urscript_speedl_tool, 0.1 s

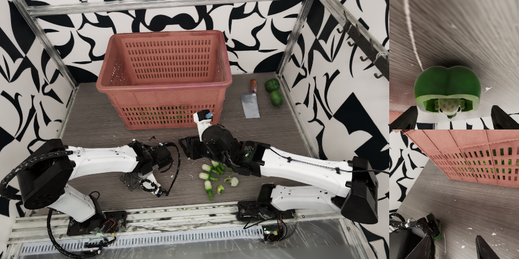R -33 623 383, -65 48 58, 75 47 46, 51. L -242 798 337, -37 88 28, -64 -2 -77, 84. Camera 841, -1 82 57, 100 2 0

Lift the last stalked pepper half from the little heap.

speedl(in_tool([0.000, 0.000, 0.000, 0.00, 0.00, 0.00]), a=5) # right
rq_move(113) # right
speedl(in_tool([-0.002, 0.002, 0.022, 0.00, 0.00, 0.00]), a=5) # left
rq_move(26) # left
